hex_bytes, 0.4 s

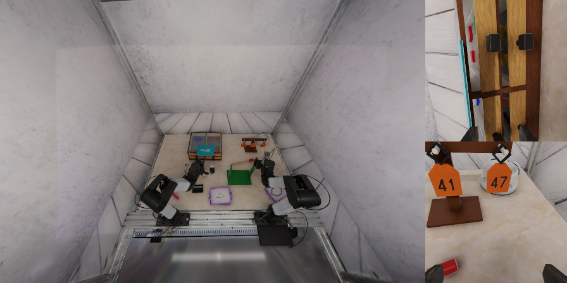R 394 807 503, 25 37 89, 97 -8 -24, 88. L -79 796 481, 26 36 89, -5 93 -36, 36. Camera 902, 0 76 65, 100 0 0

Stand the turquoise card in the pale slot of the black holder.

8008008008008008000008057FF8008047F67FB9A6
